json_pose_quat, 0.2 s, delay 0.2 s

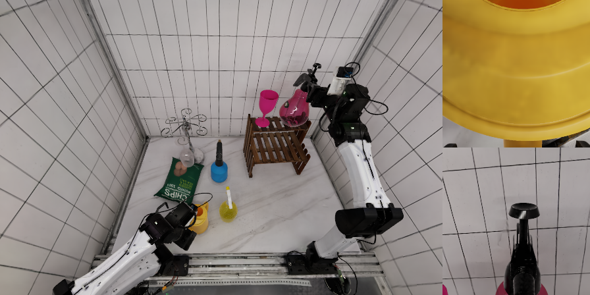R 502 -307 532, 100 0 3, 0 -100 -7, 75. L 102 225 93, 21 -12 -97, -54 -84 -2, 76. Camera -117 84 894, 65 -2 -76, -1 -100 2
{"right": {"position": [0.502, -0.307, 0.532], "rotation": [0.025, -0.695, 0.028, -0.718], "gripper": 0.075}, "left": {"position": [0.102, 0.225, 0.093], "rotation": [0.027, 0.953, -0.278, 0.120], "gripper": 0.076}}

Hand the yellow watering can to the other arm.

{"right": {"gripper": 0.074}, "left": {"position": [0.109, 0.218, 0.081], "rotation": [0.037, 0.952, -0.276, 0.124], "gripper": 0.075}}
